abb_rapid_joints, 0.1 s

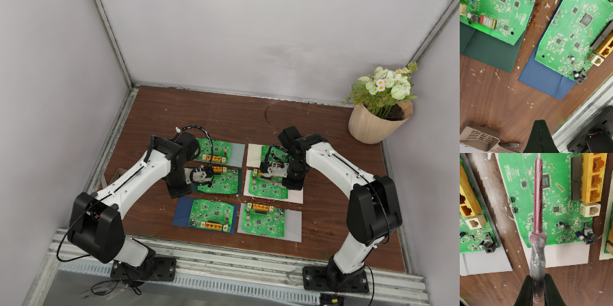R joints 25 101 77 -63 1 -49, 287 -166 81, -2 -1 -100, 97 -25 -1, 12. L joints -25 84 67 -73 -1 41, 221 206 121, -1 1 -100, -91 -41 0, 2. Camera -149 36 959, 54 2 -84, 5 -100 2
T_ROB_R: MoveAbsJ [25.4,101.3,76.8,-63.0,0.7,-49.2], vmax, fine, tool0;
T_ROB_R: g_MoveTo 12.0;
T_ROB_L: MoveAbsJ [-25.4,83.6,66.6,-73.3,-0.7,40.9], vmax, fine, tool0;
T_ROB_L: g_MoveTo 1.9;

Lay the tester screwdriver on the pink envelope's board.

T_ROB_R: MoveAbsJ [29.0,105.2,79.4,-61.5,1.1,-52.3], vmax, fine, tool0;
T_ROB_R: g_MoveTo 6.4;
T_ROB_L: g_MoveTo 2.2;
